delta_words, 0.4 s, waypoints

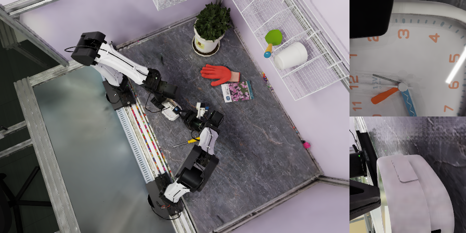R 37 891 184, -74 40 54, 30 92 -27, 61. L -44 884 235, 18 97 -19, -69 -1 -72, 0. Camera 941, 0 98 19, 100 0 0

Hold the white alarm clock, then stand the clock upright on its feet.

R left 16 down 9 away 9 tipleft 2 close 5 L left 4 down 5 away 3 tipaway 0
